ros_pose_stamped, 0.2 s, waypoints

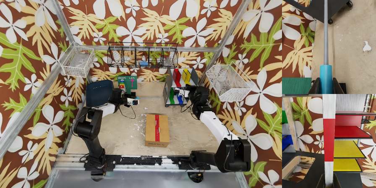R 437 -284 283, 98 3 -21, 21 1 98, 8. L 432 93 135, 52 -75 -41, -64 -2 -77, 17. Camera -130 44 880, 63 0 -77, 1 -100 1
right_pose: {position: {x: 0.4371, y: -0.2845, z: 0.2832}, orientation: {x: 0.542, y: 0.558, z: 0.451, w: 0.438}}
right_gripper: {position: 0.0079}
left_pose: {position: {x: 0.4317, y: 0.0930, z: 0.1348}, orientation: {x: -0.464, y: 0.699, z: -0.544, w: 0.009}}
left_gripper: {position: 0.0170}

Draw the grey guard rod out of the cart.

right_pose: {position: {x: 0.4368, y: -0.2863, z: 0.2853}, orientation: {x: 0.541, y: 0.551, z: 0.455, w: 0.444}}
right_gripper: {position: 0.0000}
left_pose: {position: {x: 0.4175, y: 0.0927, z: 0.1115}, orientation: {x: -0.517, y: 0.698, z: -0.490, w: -0.070}}
left_gripper: {position: 0.0000}
